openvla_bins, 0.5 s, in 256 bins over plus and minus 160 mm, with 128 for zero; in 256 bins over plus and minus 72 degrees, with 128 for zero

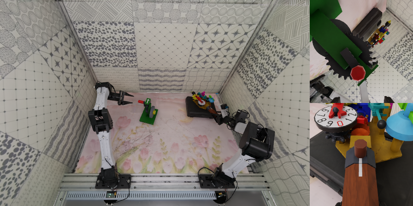R 453 82 953, -46 -36 82, 87 -37 32, 32. L -172 -27 913, 91 14 39, 20 -97 -12, 46. Camera 888, 2 -64 -77

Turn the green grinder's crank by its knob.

128 134 135 126 128 128 0 128 128 128 128 128 128 132
